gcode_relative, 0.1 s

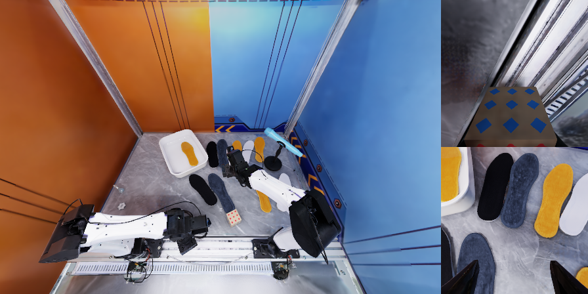R 360 -117 131, 65 19 -74, 29 -96 0, 76. L 23 85 52, -11 1 -99, -85 -51 8, 55. Camera -61 -64 788, 65 0 -76, 0 -100 -1

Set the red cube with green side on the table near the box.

T1 G91 G1 X-7.7 Y-12.8 Z-5.0 A0.0 B0.4 C-0.7 S76.3
T2 G91 G1 X11.0 Y8.3 Z5.2 A0.1 B-0.2 C0.8 S49.0
